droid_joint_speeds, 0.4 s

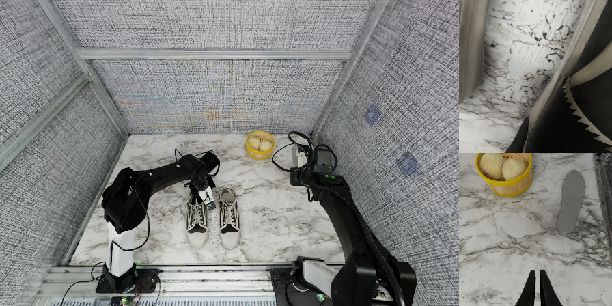R joints -7 71 54 -32 -5 -4, 343 -330 177, 64 1 -77, 0 -100 -1, 4. L joints -36 121 88 -54 1 118, 329 56 33, 4 -6 -100, -44 90 -7, 10. Camera -59 -53 800, 64 -1 -77, -1 -100 0

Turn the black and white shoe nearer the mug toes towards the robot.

[0.00, 0.00, 0.00, 0.00, 0.00, 0.00, 0.96, 0.00, 0.04, -0.04, 0.08, 0.00, -0.01, 1.00]
